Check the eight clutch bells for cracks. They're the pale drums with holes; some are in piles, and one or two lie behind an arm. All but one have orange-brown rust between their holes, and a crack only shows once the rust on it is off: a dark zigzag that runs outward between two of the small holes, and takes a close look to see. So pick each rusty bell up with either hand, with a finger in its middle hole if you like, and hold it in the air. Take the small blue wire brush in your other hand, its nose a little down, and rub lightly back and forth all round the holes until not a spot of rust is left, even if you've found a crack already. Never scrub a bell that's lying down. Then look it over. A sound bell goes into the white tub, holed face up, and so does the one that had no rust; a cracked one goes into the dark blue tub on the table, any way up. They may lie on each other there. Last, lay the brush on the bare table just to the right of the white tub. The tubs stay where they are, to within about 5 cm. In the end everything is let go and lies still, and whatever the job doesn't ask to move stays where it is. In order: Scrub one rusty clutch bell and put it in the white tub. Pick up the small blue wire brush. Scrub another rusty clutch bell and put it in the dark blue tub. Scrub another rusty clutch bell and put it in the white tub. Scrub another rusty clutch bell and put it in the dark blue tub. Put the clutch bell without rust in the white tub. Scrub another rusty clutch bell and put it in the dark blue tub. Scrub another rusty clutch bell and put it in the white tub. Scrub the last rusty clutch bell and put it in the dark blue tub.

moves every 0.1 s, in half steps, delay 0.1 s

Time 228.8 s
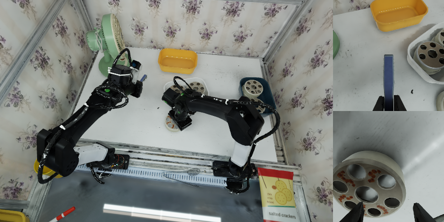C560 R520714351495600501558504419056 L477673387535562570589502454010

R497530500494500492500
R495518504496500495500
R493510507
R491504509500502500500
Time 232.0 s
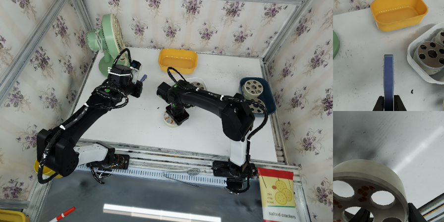C560 R518705352502600494561494421042 L477673387535562570589502454010

R571426530504418502490
R571444537504408502490
R562450542507400507490
R553448543510396510490
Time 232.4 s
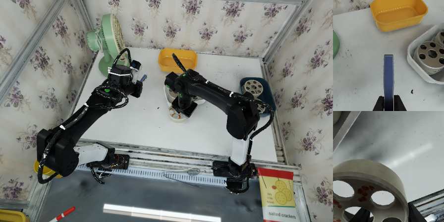C560 R527699357505599490584490447042 L477673387535562570589502454010

R550446545511394512490 L514502492500506500491
R551444547513392511490 L531502485500510500491
R551442550514392512490 L570506464500522500491
R551444550514392512490 L603508448500534500491
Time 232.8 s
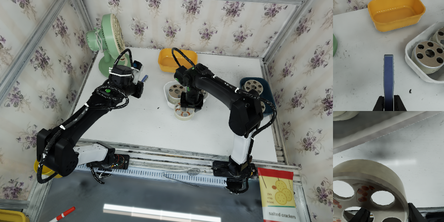C560 R536698363506599490599493493042 L480673385538562569587502451010

R552446549513392511490 L625510437499540498491
R551448547511392509490 L632510437499542498491
R550452545510394507490 L634504440502540496491
R548456542507396507490 L635494445505540494491
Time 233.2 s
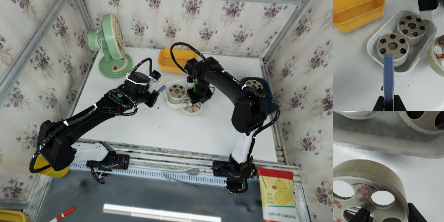C560 R545695370506600494591497540042 L500677373552565555572501430010

R543464536506406505490 L619484456507534493491
R537472530505416504490 L603480465507528490491
R526476519504436502490 L575478478506520491491
R518476512504452502490 L554480486506514491491
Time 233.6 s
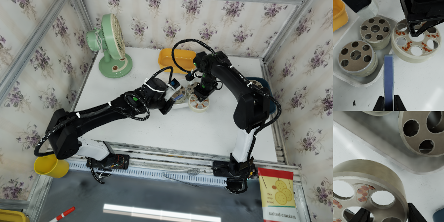C560 R552693376505600498567498575042 L518679364562565544557501418010

R508476504504470502490 L531482495505508494491
R506476501504484505490 L519482499505504494491
R504476499502492503490 L514484502505502494491
R503476500 L514484502505502494491
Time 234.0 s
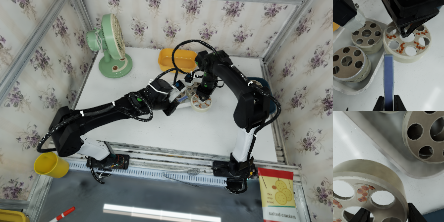C560 R553693377505600499554498584042 L522679362564565542554501416010

R502476499 L512484503504502495491
R502478499 L511486502504502495491
R502480496 L508488501
R502484496 L506492501
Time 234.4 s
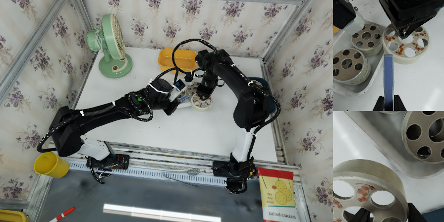C560 R554692378505600499553498585042 L523677362565563542554501416010

R499486496 L503494500
R499486498
R497486500505500504490
R497486500505500504490
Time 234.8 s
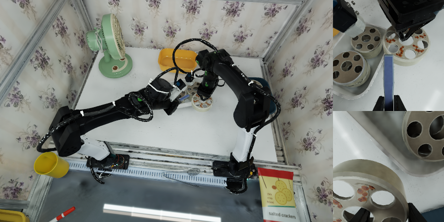C560 R554692377505600498553499585042 L523677363566562543554501416010

R497490500
R497496500
hold
R498506501
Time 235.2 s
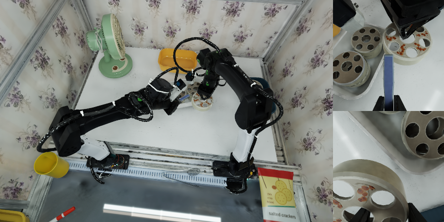C560 R554689377504600500553498585042 L523676363566562543554501416010

R498506501
R498504501 L518506519498500501491
R498504501500498500490 L540510538498498504491
R498504501 L558512542496500505491
R497504502500494500490 L562512534
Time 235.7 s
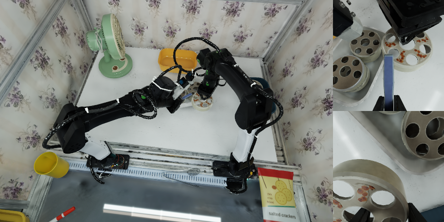C560 R554689377504600501553498585042 L528677365565563542553501415010

R498504501 L543512518498502504491
L526516509
L512538499494502509491
L507556500491500511491
